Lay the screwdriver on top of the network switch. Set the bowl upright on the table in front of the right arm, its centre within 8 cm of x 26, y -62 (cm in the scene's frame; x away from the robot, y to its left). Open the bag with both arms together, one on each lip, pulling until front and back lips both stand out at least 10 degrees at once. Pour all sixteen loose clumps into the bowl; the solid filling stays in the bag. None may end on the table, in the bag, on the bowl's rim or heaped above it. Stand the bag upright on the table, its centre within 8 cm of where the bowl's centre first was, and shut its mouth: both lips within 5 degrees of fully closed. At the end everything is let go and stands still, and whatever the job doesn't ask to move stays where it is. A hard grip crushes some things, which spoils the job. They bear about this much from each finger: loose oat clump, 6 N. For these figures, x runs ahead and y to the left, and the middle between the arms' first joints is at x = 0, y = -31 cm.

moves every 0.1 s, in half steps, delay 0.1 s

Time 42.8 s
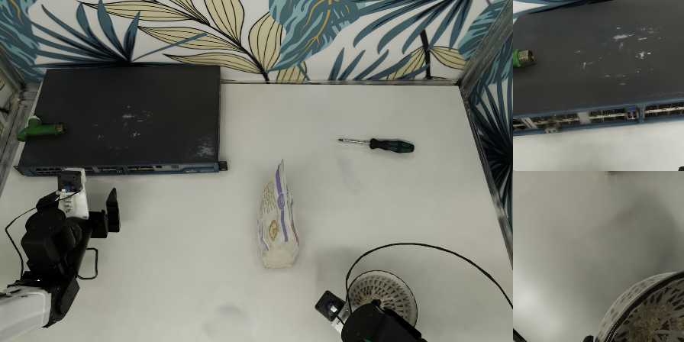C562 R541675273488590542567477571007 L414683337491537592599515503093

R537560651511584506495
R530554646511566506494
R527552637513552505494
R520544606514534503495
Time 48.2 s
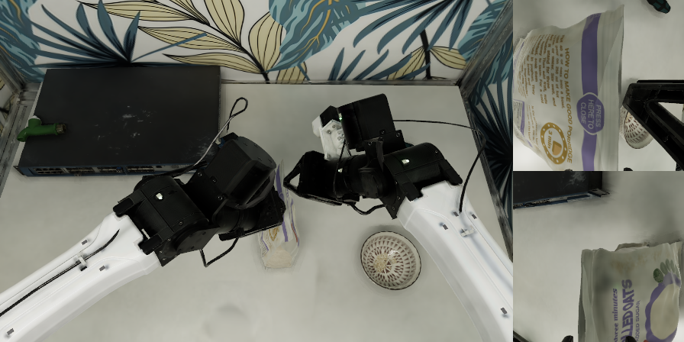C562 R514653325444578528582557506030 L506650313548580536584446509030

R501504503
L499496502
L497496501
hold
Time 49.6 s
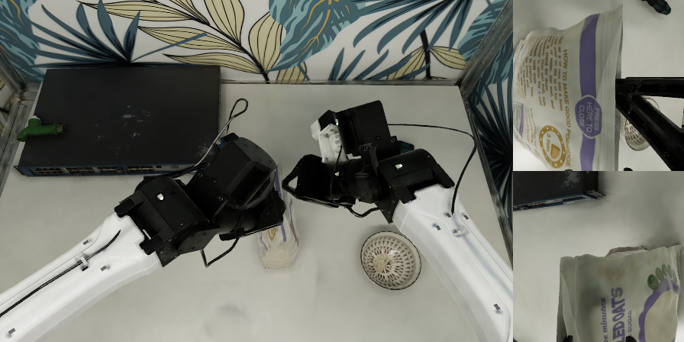C562 R513656326443577530581558506031 L506651313548580537584446509030

R516544491
R519542488493502495500
R519536488491502495500
R518530487490500492500
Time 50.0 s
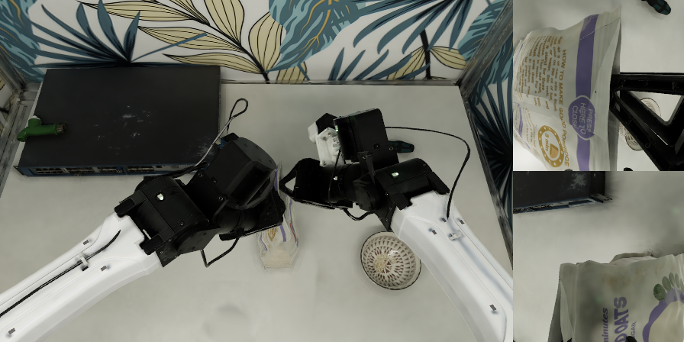C562 R512659327440574531579561509031 L506651313548580537584446509030

R518528486490500492500
R518528486490502492500
R518526486490502492500
R516526487490500492500
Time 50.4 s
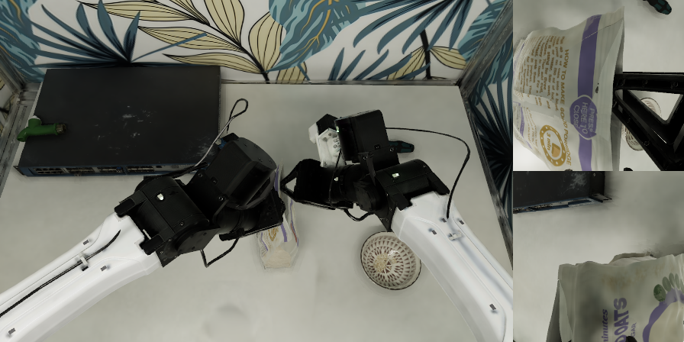C562 R512659327440573531579561509031 L506651313548580537584446509030

R516526487490500492500
R516526487490500492500
R514526486490502492500
R514524486490502492500
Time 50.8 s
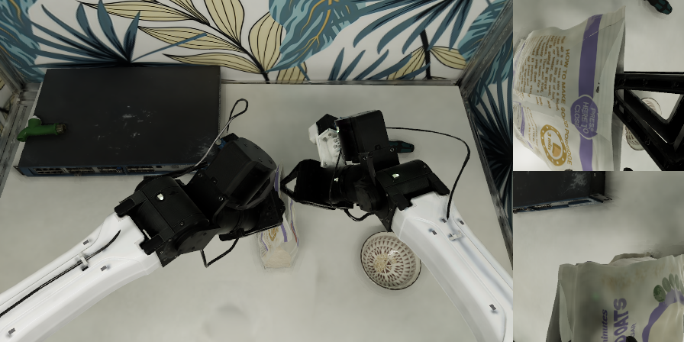C562 R512659327440573531579561510031 L505651313548580536584446509030

R514524486490502492500
R514524486490502492500 L502500501503498499500
R514524486490502492500 L504502501
R514524486490502492500 L506510502
R514524486490502492500 L510516502505500498500
R514524486490502492500 L507528503
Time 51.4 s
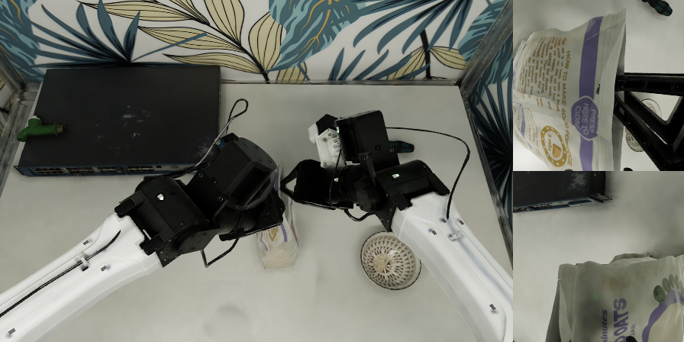C562 R512659327440573531579561510031 L506651313547580537584446509030

R513524488490502492500 L506538502
R513522488490502492500 L502538507
R515520489490502492500 L500534511
R515514495490502492470 L491530507502500501470
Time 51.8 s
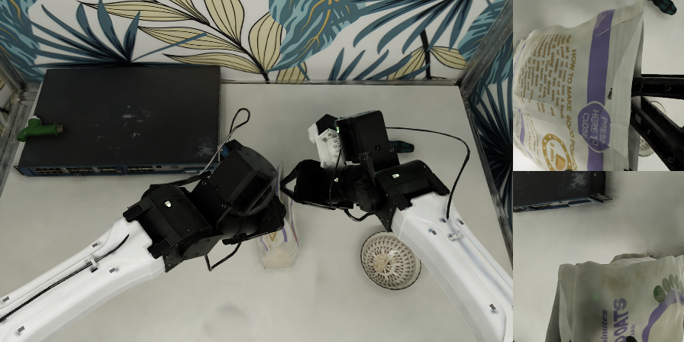C562 R512659327440573531579561510031 L506656314548579538583445509030

R513508499490502492470 L483528504500500504470
R520506499491504484488 L474526496497498520489
R522504498490504481500 L468524494494498532500
R525496497493504478500 L467518492493498542500
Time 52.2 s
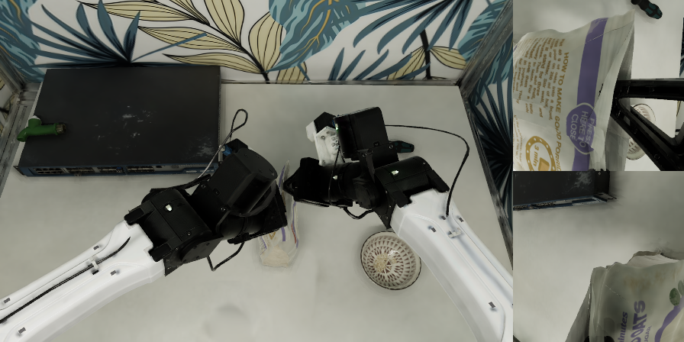C562 R511658327439574530579561511006 L508655314551576539581442508004

R527488497496504477500 L468512494493498547500
R528484500498498476496 L462508492496494545497
R526482504500492478496 L455506489498490544497
R530482511501484481496 L445506488500480539497
